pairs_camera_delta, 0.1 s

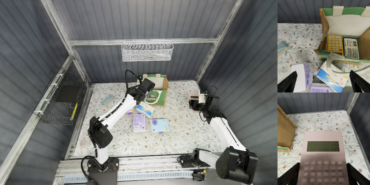R 426 72 845, 3 -25 97, 100 5 -2, 81. L 11 -4 815, -3 -14 99, 100 -5 3, 90. Camera 903, -1 -62 -78

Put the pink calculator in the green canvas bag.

R: position x=-23 y=-34 z=-13 rotation rx=+2.0 ry=-4.0 rz=-5.6 grip=-41 | L: position x=-17 y=+20 z=-12 rotation rx=-1.9 ry=-0.4 rz=-2.3 grip=+1
